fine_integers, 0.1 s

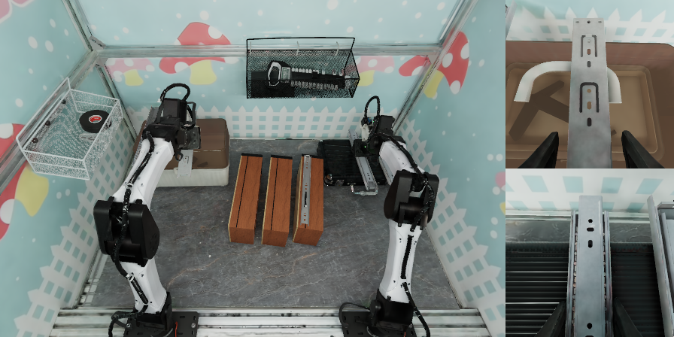R 615 -385 81, 63 1 -78, 2 -100 0, 41. L 508 269 240, 69 3 -72, 4 -100 0, 57. Camera -127 57 873, 63 -1 -78, 0 -100 1
61516,-38537,8126,-29568,-257,-10423,4060,50820,26870,24043,-29018,-659,-11600,5706

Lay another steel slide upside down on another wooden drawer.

61516,-38537,8126,-29568,-257,-10423,0,50620,26870,23659,-29081,-650,-11399,5748
